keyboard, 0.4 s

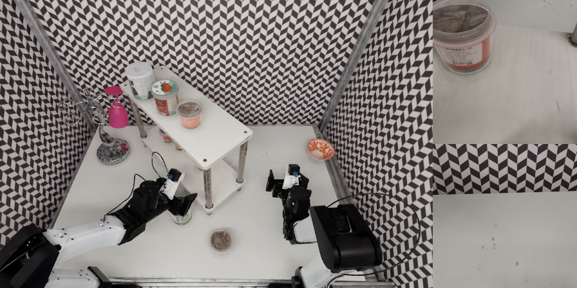R 247 756 485, 3 18 98, 100 0 -3, 90. L -119 747 416, 55 44 71, 79 -1 -61, 89. Camera 883, -1 77 64, 100 1 0

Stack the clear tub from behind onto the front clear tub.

L> d4 r2 w30 q2
